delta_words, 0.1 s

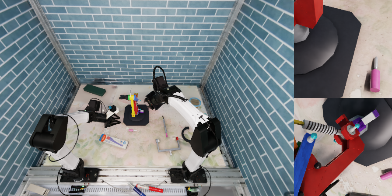R 8 643 506, -50 80 32, 58 59 -57, 34. L -183 773 465, 84 52 17, 26 -10 -96, 36. Camera 861, 1 76 65, 100 -1 0

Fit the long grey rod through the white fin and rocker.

R right 48 down 22 ccw 6 tipright 15 open 1 L left 4 down 17 near 37 tipaway 4 cw 10 tipleft 6 open 1
